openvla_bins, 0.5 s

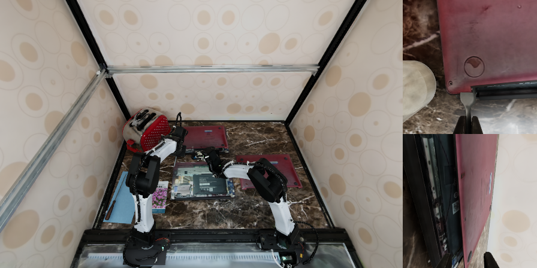R 67 98 1006, 1 -38 92, 0 -92 -38, 33. L -147 114 1012, -10 30 95, 98 17 6, 5. Camera 907, 0 -63 -77

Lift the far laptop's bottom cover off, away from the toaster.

128 128 128 128 128 128 91 128 128 128 128 128 126 0
